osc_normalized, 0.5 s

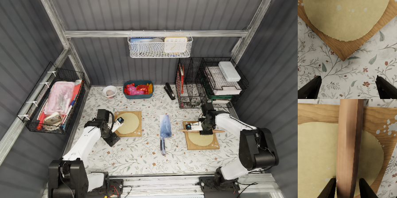R 295 -277 46, 18 0 -98, 98 0 18, 35. L 258 294 82, 27 -1 -96, -69 -70 -19, 88. Camera -117 65 882, 63 -1 -77, -2 -100 -1

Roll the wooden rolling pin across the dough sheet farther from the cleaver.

[0.098, 0.002, 0.000, 0.000, 0.000, 0.000, 0.22, 0.000, 0.000, 0.000, 0.000, 0.000, 0.000, -1.00]
